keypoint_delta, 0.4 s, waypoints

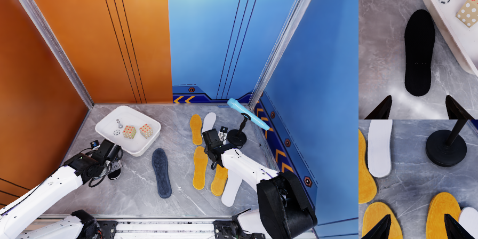R 198 701 401, 30 77 57, 91 -4 -42, 69. L -329 670 297, -26 86 44, 86 0 51, 76. Camera 788, 0 76 65, 100 1 0

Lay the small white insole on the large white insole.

R499494647462522468478527483 L500500500503500502496500497
